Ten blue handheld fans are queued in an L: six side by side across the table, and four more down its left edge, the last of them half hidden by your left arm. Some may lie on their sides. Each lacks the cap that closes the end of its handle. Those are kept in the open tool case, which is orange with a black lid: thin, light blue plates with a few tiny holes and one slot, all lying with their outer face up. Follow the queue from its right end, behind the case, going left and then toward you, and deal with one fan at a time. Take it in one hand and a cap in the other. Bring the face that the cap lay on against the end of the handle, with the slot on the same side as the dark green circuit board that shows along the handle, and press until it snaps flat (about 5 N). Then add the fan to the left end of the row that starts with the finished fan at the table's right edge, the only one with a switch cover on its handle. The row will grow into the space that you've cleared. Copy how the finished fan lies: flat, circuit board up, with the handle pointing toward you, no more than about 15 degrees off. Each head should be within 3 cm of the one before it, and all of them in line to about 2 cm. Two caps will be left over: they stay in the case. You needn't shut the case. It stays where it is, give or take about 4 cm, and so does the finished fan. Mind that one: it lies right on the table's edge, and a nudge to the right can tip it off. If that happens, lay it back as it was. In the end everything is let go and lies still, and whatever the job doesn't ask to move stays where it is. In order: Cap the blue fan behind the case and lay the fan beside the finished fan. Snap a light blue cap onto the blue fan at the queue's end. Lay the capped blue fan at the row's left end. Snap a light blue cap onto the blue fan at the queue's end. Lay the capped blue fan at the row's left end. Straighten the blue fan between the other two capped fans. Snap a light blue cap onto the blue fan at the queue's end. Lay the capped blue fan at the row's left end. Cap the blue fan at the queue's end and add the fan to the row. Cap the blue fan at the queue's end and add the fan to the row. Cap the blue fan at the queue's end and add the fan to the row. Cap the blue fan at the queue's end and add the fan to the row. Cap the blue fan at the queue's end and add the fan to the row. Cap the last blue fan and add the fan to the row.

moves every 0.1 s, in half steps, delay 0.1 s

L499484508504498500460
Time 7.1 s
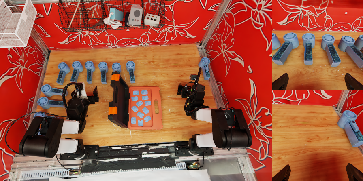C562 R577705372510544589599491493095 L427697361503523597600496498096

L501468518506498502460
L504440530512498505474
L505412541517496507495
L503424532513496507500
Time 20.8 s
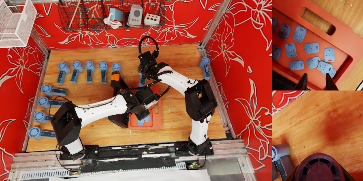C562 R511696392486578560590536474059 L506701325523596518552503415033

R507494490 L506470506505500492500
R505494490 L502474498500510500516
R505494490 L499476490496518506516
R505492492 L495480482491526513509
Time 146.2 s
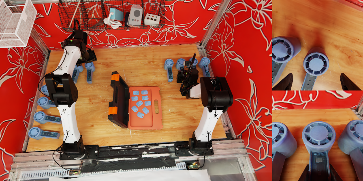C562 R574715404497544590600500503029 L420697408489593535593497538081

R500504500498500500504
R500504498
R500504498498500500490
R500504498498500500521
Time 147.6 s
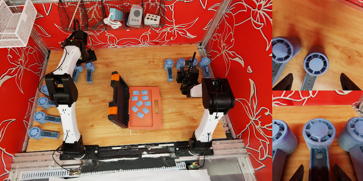C562 R574713403497548588600500503050 L420697408489593535593497538081

R464438475480508527500
R445460462471510534500
R425472454467510540500
R420486448463514541487
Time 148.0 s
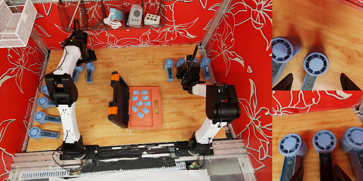C562 R568703401494553585599511501050 L420697408489593535593497538081

R424492444459518541487
R428492442459520539492
R432490441457522537500
R435490437457524535500
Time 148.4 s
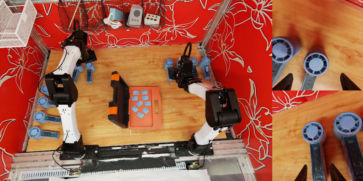C562 R555703394486566574596528493038 L420697408489593535593497538081

R435490433455526533500
R437492429454528528500
R440492427452530526500
R442492425452532522500
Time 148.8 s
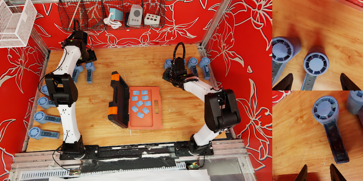C562 R543703386481578560589539478038 L420697408489593535593497538081

R444494421450532520500
R446498420451532516500
R448504418449532512500
R449512414447532510500
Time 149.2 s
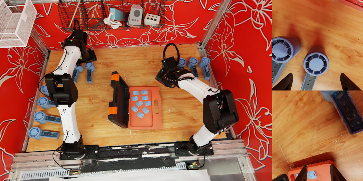C562 R532700377478586546581542459038 L420697408489593535593497538081

R449516412443532506500
R451518410444532504500
R451514410446532500500
R455514408448532498500
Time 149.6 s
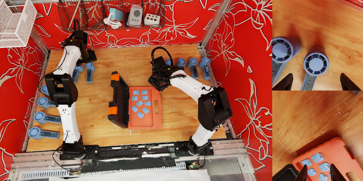C562 R522702368478594528574535442038 L420697408489593535593497538081

R455514408450532494500
R455518410452532492500
R455520410453530488500
R459520414457528489500
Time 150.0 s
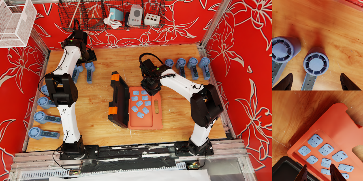C562 R511704357481597511566521428038 L420697408489593535593497538081

R479512434467522489500
R488516447475516490500
R491518459481512490500
R487522463483508491500
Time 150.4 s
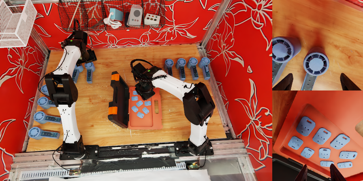C562 R505707350483599500560511421038 L420697408489593535593497538081

R487522465485504491500
R490516469487504493500
R494510473490504493500
R496506478490504493500
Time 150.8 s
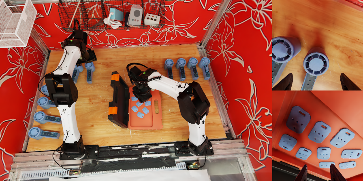C562 R502711348485599496559506420038 L420697408489593535593497538081

R502508478492502493500
R508512479490502493500
R514514477491502491500
R514514475491502491500
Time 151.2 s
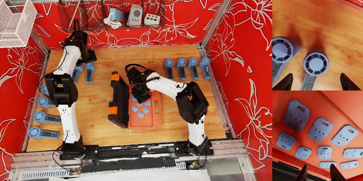C562 R500711347484599496559506419038 L420697408489593535593497538081

R516514475491502489500
R516512475491502489500
R516512475491502489500
R518510475491502489500
R518510475491502491500
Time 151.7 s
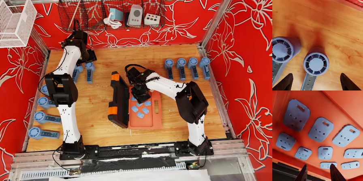C562 R500712347484599495559505419038 L420697408489593535593497538081

R518510477491500491500
R516508481493500491500
R509502489496500496500
R504500494
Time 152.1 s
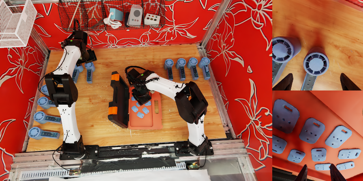C562 R502713344488599492558501419038 L420697408489593535593497538081

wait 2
R500496504
R500496504
R500496504
R500496504
R500496504
R500496504
R500496504
R500498504
R499506508 L497512508502500500500
R497518512 L497522516504500500500
R497520512 L497544518
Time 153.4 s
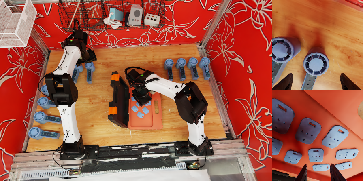C562 R502714344488599491558500419038 L420697408489593535593496538081

R497524510 L495562516
R500524506 L495564508
R502526504 L495560510
R502524504 L493560510
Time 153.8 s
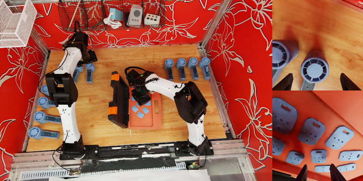C562 R501714344487599492558501419038 L420701410489592538592495538081

R504524502 L493564508
R504524502 L494568504492500499500
R504522502 L496566502492502499500
R502522504 L496566500490502499500
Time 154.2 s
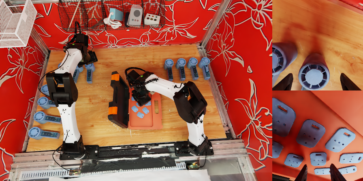C562 R502716344487599492558501419038 L419703412489591539592495538081

R502522504 L496562498490500499500
R504524502 L496562496490500499500
R504524500 L496562496490500499500
R504520502 L496556494492500499500
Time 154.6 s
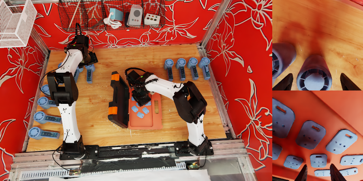C562 R502717344487599492558501419038 L419706412489592538592495538081

R502518502 L496552494492500499500
R502516504 L496550494492500499500
R504516502 L496544496492500499500
R504516502 L496544494492500499500
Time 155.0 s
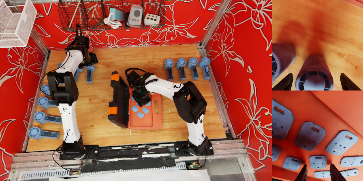C562 R502717344487599492558501419038 L419708412489592538592495538081

R504514502 L496544494492500499500
R502508502 L498540494492500499500
R500504502 L500528494494500500500
R500504502 L500512498
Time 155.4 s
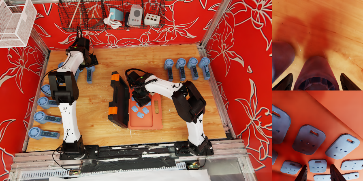C562 R502719344488599492558500419037 L418712411489593535592496539081

R500504502
R500504502 L502494502
R500504502 L502496500
R500504502 L500496500
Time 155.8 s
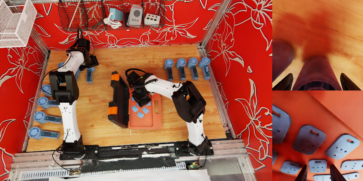C562 R502719344488599492559500419037 L418714411489593535592496539081

L500496500
L500496500
L500496500
L500496500
L500496500
hold
R502502500500502498483 L500496500500500500460
R502504500500502498483 L500496500500500500460
R500504502500502498490 L500496500500500500460
R500504502500502498493 L500496500500500500460
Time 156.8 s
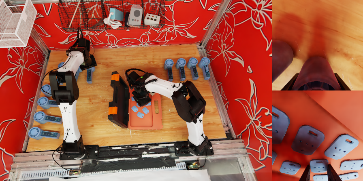C562 R502719344488599491559500419027 L418714411489593535592496539058

R500502502500502498493 L500496500500500500460
R500504502500502498493 L500496500500500500460
R504474500 L501460488
R508444499500500496490 L502426478496498500490
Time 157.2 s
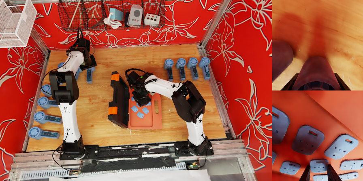C562 R502719344488599491559499419027 L418714411489593534592496539058

R512424495511488491490 L501394468498490500490
R517408487521478488504 L498362470502484498490
R518414477523472486500 L501368468512470497490
R514412471525470488500 L503386466519460493490
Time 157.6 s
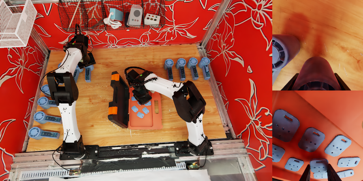C562 R504715345495600495562499422027 L418703408489594532591496542058

R514418469523470490500 L513404465525460490490
R518426471523470490500 L526412474529464488490
R522434470521470488490 L539408491535472487490
R523438468521470488490 L546400508541476487490
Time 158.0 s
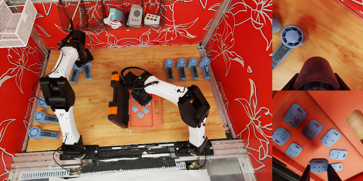C562 R505708343501600505573503432027 L420690402488592538583488555058

R521438468521470488504 L547396512543480485490
R523438468523470488500 L547396514543484483490
R522438470523470490500 L545398512543486483490
R522440472523470488490 L547398512542490481490
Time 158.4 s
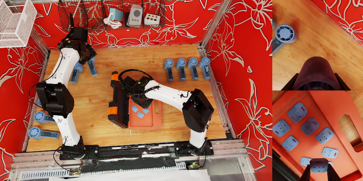C562 R507705339507599515583502444027 L428677402492585552577473557058

R522440474523470488490 L553398510542494479490
R522442474521472488504 L556400508540496477490
R524444474521472488500 L562400505538498475490
R526444474523472488500 L566400503538500473490
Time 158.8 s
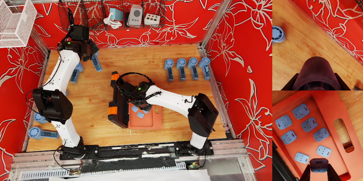C562 R509701336512596525590500457027 L435666402497577564573458554058

R524444476523472490490 L566402501538502473490
R524444476523470490490 L571404496536506473490
R522444480523470490504 L573404494534508471490
R522446480523472488500 L573404492532508470490
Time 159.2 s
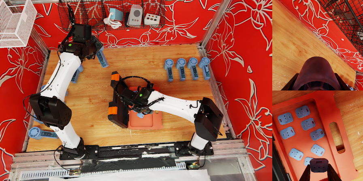C562 R511698333515593535595496470027 L445656401506568574569444546058

R522448482523472488500 L577410488531510468490
R523448482523472488490 L582414482527512468490
R523448482523472490490 L582418480525514468490
R521448484525472490504 L588428477521516468490
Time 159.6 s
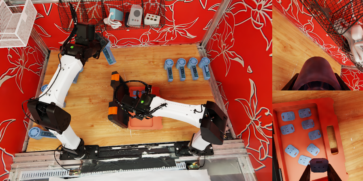C562 R513696331516588545598490483027 L455647399517559579564432537058

R521448484525470490500 L592436473519518467490
R519450485525472490500 L593444471515520467490
R517450487525472490490 L593458471508520469490
R515450489527472492490 L593470471504520470490
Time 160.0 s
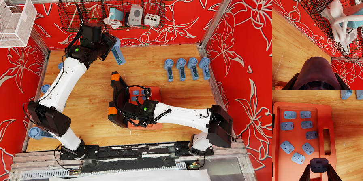C562 R516693328517582555598483496027 L469643395531554578558424529058

R515452489525472492504 L591480471500520474490
R515450489527472492500 L589498471494520475490
R513450491527474492500 L586514473490518479490
R513452491527474492500 L582528476485518481490
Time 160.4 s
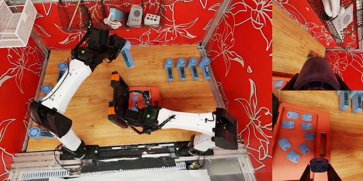C562 R517691327515575564596474508027 L481642390544553573553420526058

R513452491527474492490 L580550478481516486490
R511454493527474494490 L576566478477516490490
R511454493527474494504 L572570478475514492490
R509454493527474494500 L566574473472514494490
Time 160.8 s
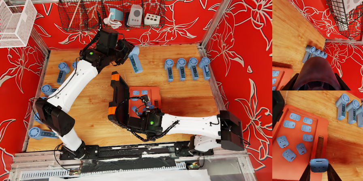C562 R519688325511567573592465518027 L492649386552557563552420530058

R509454493529474494500 L563578469470514496490
R507454492529474494500 L559578468472512496490
R506456494529476494500 L555582466470512498490
R504456496529476494500 L553586464468510499490
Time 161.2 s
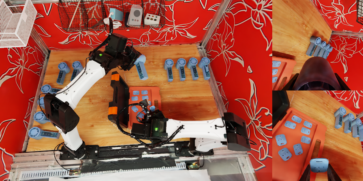C562 R520686324506558581586455526027 L500659382556565552553424537058

R504456496529476494490 L549586464468510499490
R500456498528476496490 L545588459468510501490
R494456500530476496504 L544588455466510503490
R490458501530476498500 L540588455466508503490
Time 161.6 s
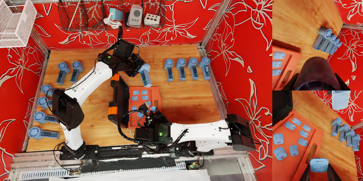C562 R521685323500549587578445531027 L506671377557572539557431545058

R491466509524482502500 L536584455467508505490
R495472518516488505490 L529572460472506504490
R494474520511492509490 L525562464476504504490
R496476520509496511504 L522552470480504502490
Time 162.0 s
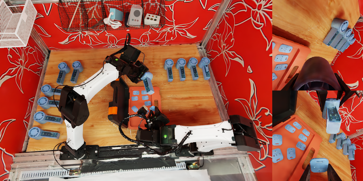C562 R520685325495541591571437532027 L510682371555579526561440552058

R497476514507496513500 L518546473482502503490
R497474510505498512490 L516542477484502503490
R499474508505498514490 L514538479486502501490
R502474506503500514504 L514534479488502501490
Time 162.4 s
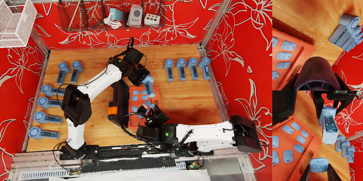C562 R520686327494539592569435532027 L512687368554582521563445555058

R504476506503500514500 L514532479488502501490
R504476506503502514490 L514534479488502503490
R504478504503502514490 L514538479488502503490
R504478502501500514504 L512534481488502503490
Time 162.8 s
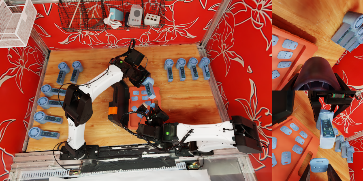C562 R520686329495539592569435531027 L512689367553583518564447556058

R502478500501500514500 L509526485490502501490
R502478498501500514490 L509520487492502499490
R500478498501500514490 L509516489494500500490
R500478498501500514504 L509516491494500500490
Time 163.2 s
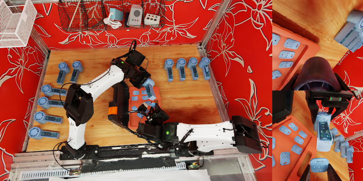C562 R521686329495538592569435531027 L513691366553583516564448557058

R500480498501500514500 L509516491494500500490
R498488498501500510490 L507516490
R498494498 L504514494
R498500500500500502504 L502506498
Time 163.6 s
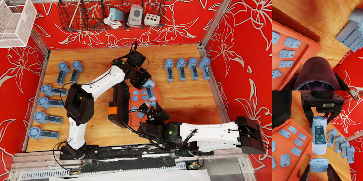C562 R521683329493538592573438530027 L513693365553584514564450558058

hold
R500500500500500502490 L502496502
L502496502
R500502500500500500504 L502498502
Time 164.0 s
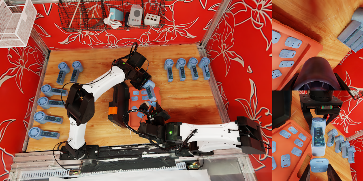C562 R521683329493537592573439530027 L514693365553584513564450558058

hold
R500502500500500500490
hold
R502504506500500500504
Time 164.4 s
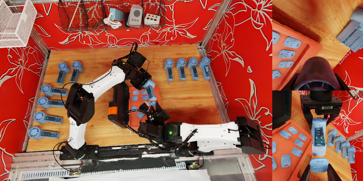C562 R521683329493537593574439530027 L514693365553584514564450558058

R503506510500502502500
R503506514500502502490
R501504514
R497504516500498502504
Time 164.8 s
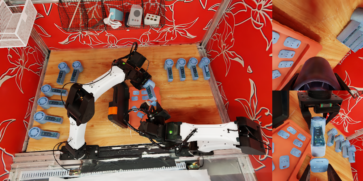C562 R522684331494537593575440528027 L514693365553584514564450558058

R493504515
R491502511500496500490
R490498505
R490498501498496500504
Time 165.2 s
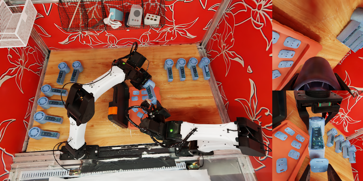C562 R522684333494536593575440528027 L514693365553584514564450558058

R494502502
R494502502498498498490
R494502502
R496500500498498498504
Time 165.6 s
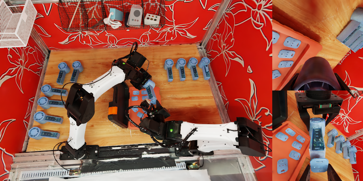C562 R521684333494536593575441528027 L514693365553584514564450558058

R496500500
R496500500500500500490
hold
R498498502500500500504
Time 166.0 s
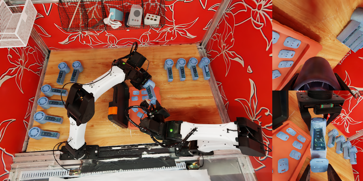C562 R521685333493537593575440529027 L514693365553584514564450558058

R498496502
R498496502500500502490
R498496500
R498496500500500502504
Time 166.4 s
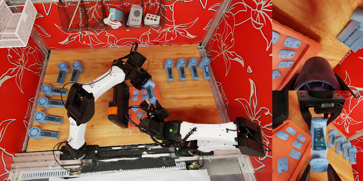C562 R521685333494537593574440529027 L514693365553584514564450558058

R498496504500502500500
R499498508500504498490
R499502512500506496490
R501508514498506494504
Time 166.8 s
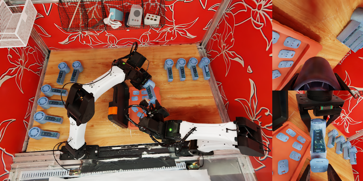C562 R521684334494537593575440528027 L514693365553584514564450558058

R501508514498506494500
R501504514498506496490
R498506522500498500490
R498510530500492504504
